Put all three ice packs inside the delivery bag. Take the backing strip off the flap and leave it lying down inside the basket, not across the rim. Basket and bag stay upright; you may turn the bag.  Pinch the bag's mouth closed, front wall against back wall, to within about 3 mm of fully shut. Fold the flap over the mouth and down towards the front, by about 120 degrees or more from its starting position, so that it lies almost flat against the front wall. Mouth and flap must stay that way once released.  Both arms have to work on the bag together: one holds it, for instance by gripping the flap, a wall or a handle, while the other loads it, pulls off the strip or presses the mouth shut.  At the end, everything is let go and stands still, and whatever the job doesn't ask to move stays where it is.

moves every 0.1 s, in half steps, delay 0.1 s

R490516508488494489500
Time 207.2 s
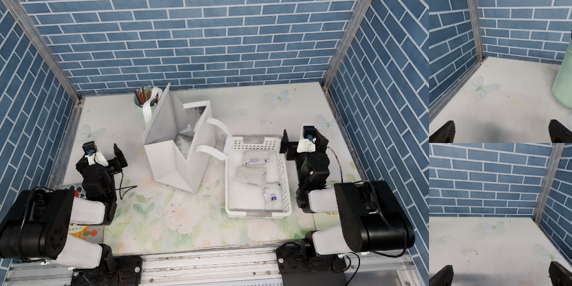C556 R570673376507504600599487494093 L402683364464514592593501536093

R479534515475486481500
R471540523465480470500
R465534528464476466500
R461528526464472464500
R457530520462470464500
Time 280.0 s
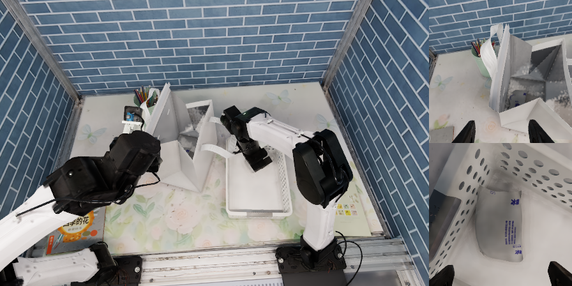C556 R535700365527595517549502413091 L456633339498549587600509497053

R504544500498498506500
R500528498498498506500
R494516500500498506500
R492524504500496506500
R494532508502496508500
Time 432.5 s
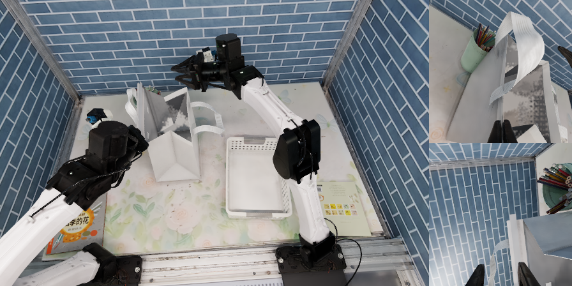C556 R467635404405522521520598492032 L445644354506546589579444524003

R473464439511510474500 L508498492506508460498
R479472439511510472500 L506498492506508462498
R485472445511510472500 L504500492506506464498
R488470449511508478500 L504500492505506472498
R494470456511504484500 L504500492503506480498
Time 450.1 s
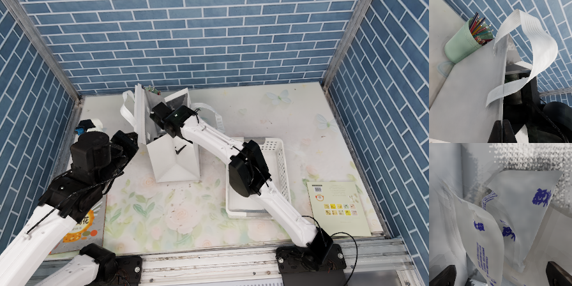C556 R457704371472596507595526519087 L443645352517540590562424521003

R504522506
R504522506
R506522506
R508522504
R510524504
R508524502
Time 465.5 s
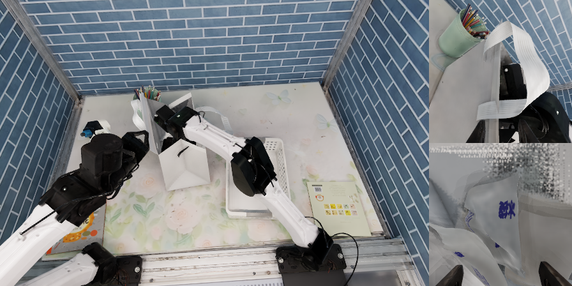C556 R464706367479598503598521494073 L450641348518540590562424522033

R498516500
R500512500
R500510500
R498510500
R500510500
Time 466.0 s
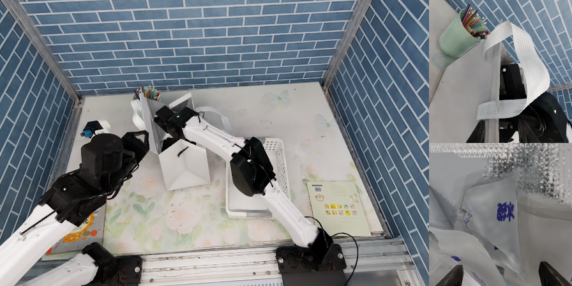C556 R464707367480598502598521494073 L450641348518540590562424522033

R498510498
R498510498
R498508498
R498508498
R498506498
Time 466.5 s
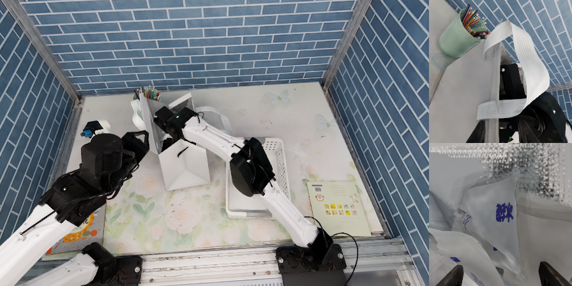C556 R464707367481598503598520494073 L450641348518540590562424522033

R498506498
R498506498
R498506498
R498504498
R498504498
R498504498
hold
R500504498500498500495
R500506498500498500495
R502506498498498500493
R504504498498498500493
R506504498498498500493
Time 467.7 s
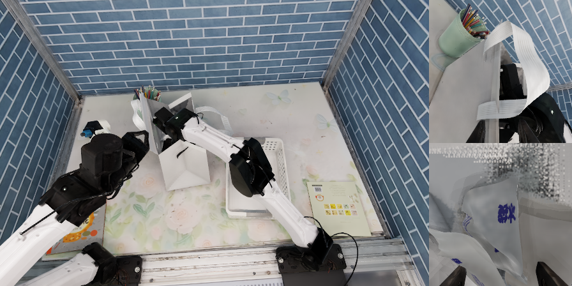C556 R463708367481598504598520493066 L450641348518540590562424522033

R508504498498498498493
R510504496498498498493
R514504497498496498493
R516502497496496498493
R518500497496496496493
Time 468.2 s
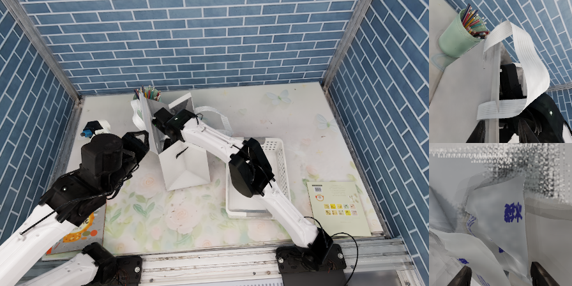C556 R462708367479598505597521492056 L450641348518540590562424522033

R520498495496496496493
R522498497496496496493
R522498497496496496493
R524498497496496494493
R524498497496496494493
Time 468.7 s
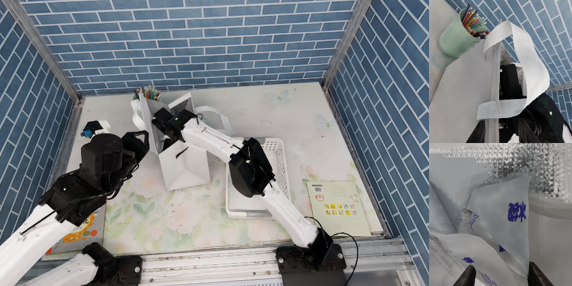C556 R462708367478598505597522492049 L450641348518540590562424522033

R524500497496496494493
R524498499498496494493
R524500499498496494493
R526500499498496492493
R526500499498496492493
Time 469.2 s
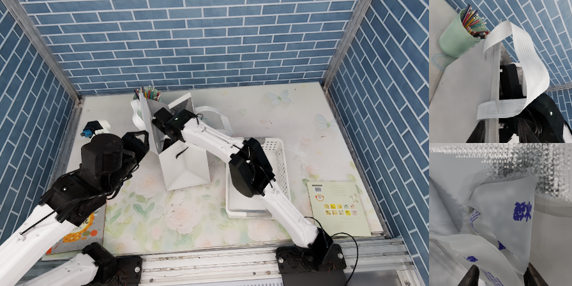C556 R462708367478597504597522493042 L450641348518540590562424522033

R526500499498498492493
R526500499498498492493
R528502501498498492493
R528502501498496492494
R530502499498496490495
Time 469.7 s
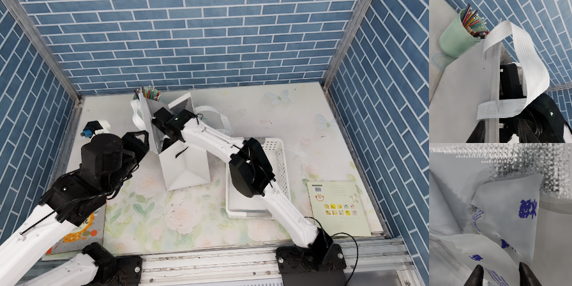C556 R461708367476597504597524492033 L450641348518540590562424522033

R532502500498496490500
R532502500498496490500
R532502500498496490500
R536502502499498488500
R538500502499500486500
R542498504499502486500
R546496504499504484500
R552494506499506482500
R556492507499510480500
R558490507499512478500
R560488507499512476500
R564488507499514476500
R564492507499514476500
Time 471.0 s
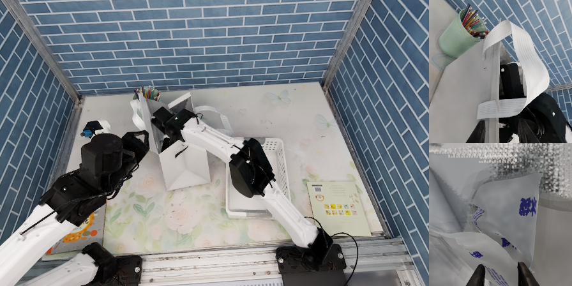C556 R461707367477597505597523491031 L450641348518540590562424522033

R564494507499514476500
R564494507499514476500
R564494507499512476500
R564494507499510476500
R564494507499510476500
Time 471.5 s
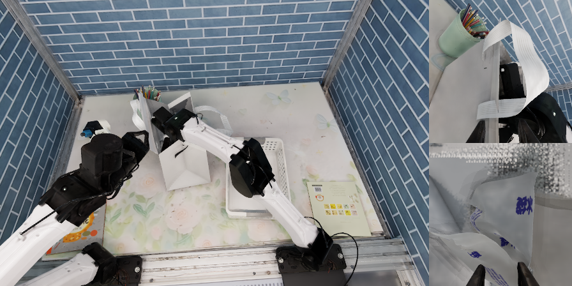C556 R462707367478597505597522489031 L450641348518540590562424522033

R562494507499510476500
R562494507499510476500
R558496505499508478500
R550500504499506482500
R540500502497504486500
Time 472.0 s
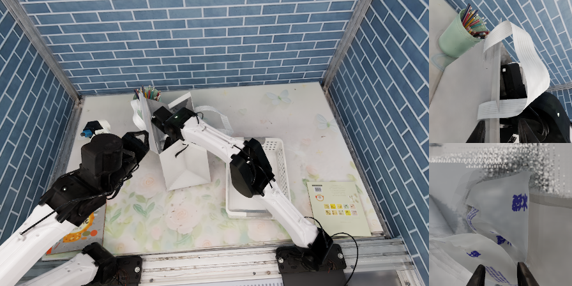C556 R465706368483598507598517487031 L450641348518540590562424522033

R532500501496504490500
R528500499496502492500
R522500499498502494500
R516500499
R516500499
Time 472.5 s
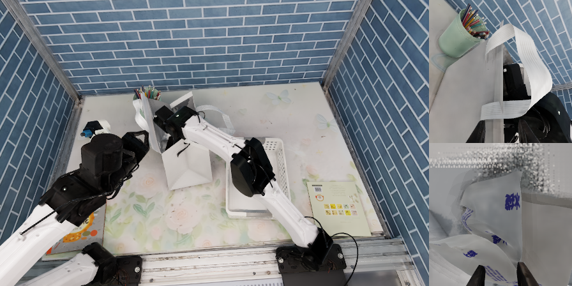C556 R467706368487599506598514486031 L450641348518540590562424522033

R516498499
R514498499
R518496499
R520494499
R524490499
R528488501
R530484503
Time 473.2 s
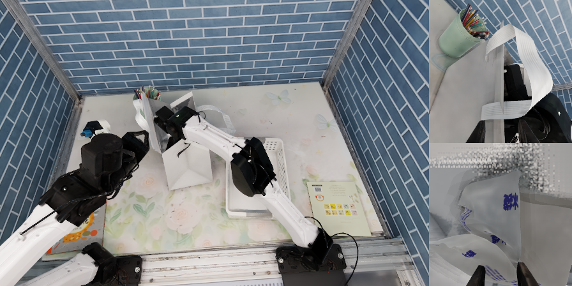C556 R468706368487599506598513485031 L450641348518540590562424522033

R528482503
R528482503498500500500
R528482503
R524484503
R520484505
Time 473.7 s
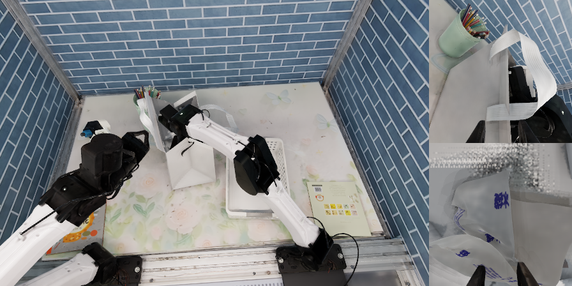C556 R473706368490599505598511483031 L450641348518540590562424522033

R514484505502496506500
R510484504502496508500
R506484506502496508500
R500484508502496508500
R494484508502496510500
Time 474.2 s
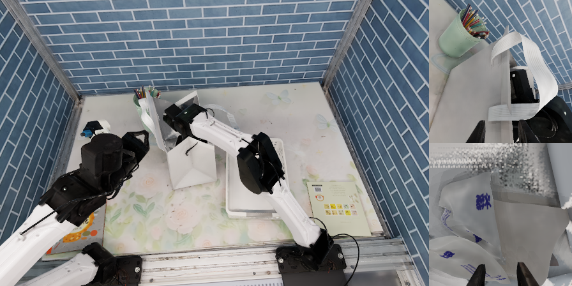C556 R476706368491600504598509483031 L450641348518540590562424522033

R490484506504496510500
R486484505503498512500
R484482505503498512500
R480480505501498514500
R480478505501498514500
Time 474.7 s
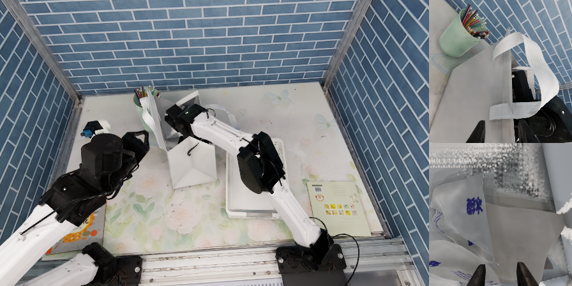C556 R478706368493600504598507484030 L450641348518540590562424522033

R480478503501498512500
R482480503504498510500
R484482503504498508500
R486484503504498508500
R488488499502498506500
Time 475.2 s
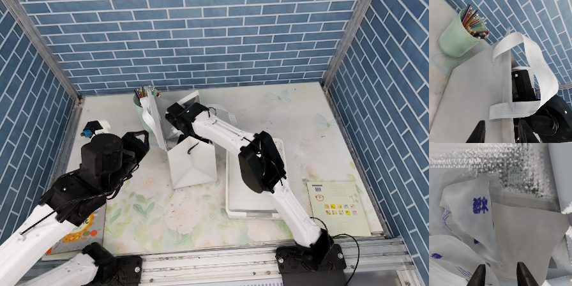C556 R477705369489599504598511484030 L450641348518540590562424522033

R492494496
R494498494
R496502494
R496504494
R496502494
R498502496
R498502496
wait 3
R506504500500488494495
R510506500502476490495
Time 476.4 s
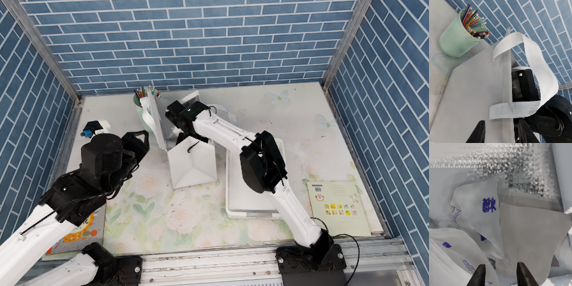C556 R476703370487599505598514484029 L450641348518540590562424522033

R508508502503470488500
R510516504503468486500
R504524508503472488500
R502536508503476488500
R502542504501484488500
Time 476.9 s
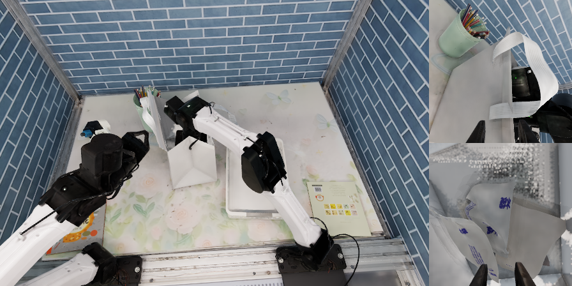C556 R475699371487599507599513501027 L450641348518540590562424522033

R504540502498490490500
R502536502498494492500
R500534504498496492500
R500534504500498494500
R500534504500498494500
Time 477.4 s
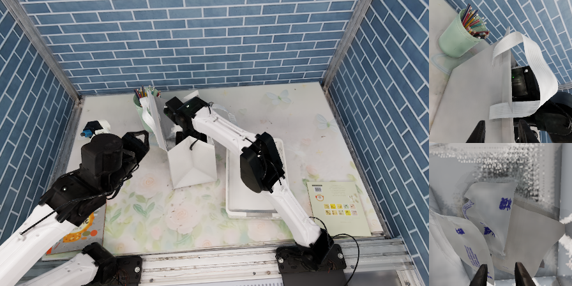C556 R476700371489599506599511506027 L450641348518540590562424522033

R500532502
R500526502
R500520500
R500508500
hold
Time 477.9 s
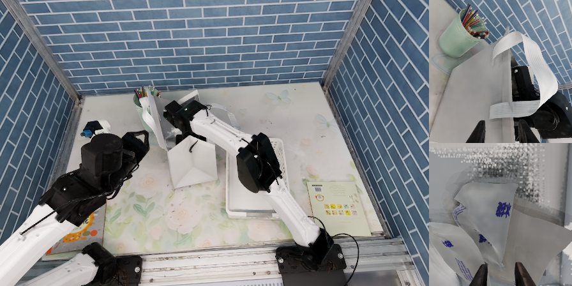C556 R476705371491599505599508507027 L450641348518540590562424522033

R500494500
R500494500
R500494500
R500494500
R500494500
R500494500
R500494500
R500494500
R498494500
R498494500
R500494500
R500494500
R500494502
R500496500
R500494500
R500496500
R500496500
R500496496498502500474 L496504496497492516508
R500498490494504498474 L492510492493482530508
R496498490494506498491 L501506486492476544505
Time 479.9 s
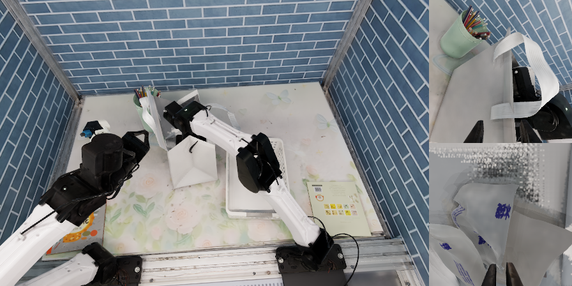C556 R476705371492599505599508507005 L450641348516541590563426523038

R492498490494506498500 L503504486492472550500
R490510492494504498500 L505506488492472552500
R488522495494500498500 L502504490492472552500
R492532496494500496500 L506500494496478540500
R494534496494500496500 L508498500499486530500
